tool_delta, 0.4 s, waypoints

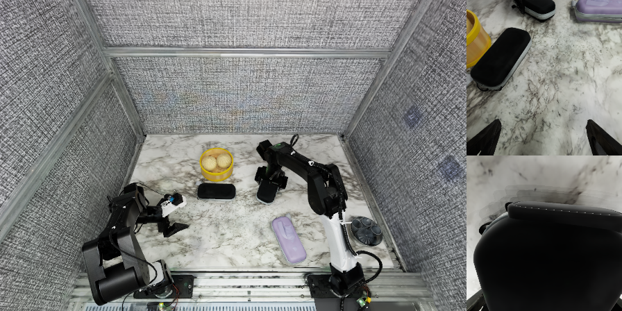R 172 856 526, 0 100 0, 94 0 -35, 91. L -190 772 341, 74 62 26, 34 -1 -94, 91. Camera 877, 0 77 64, 100 0 0

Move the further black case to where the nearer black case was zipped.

R500500498500500500464 L500500500500500500501
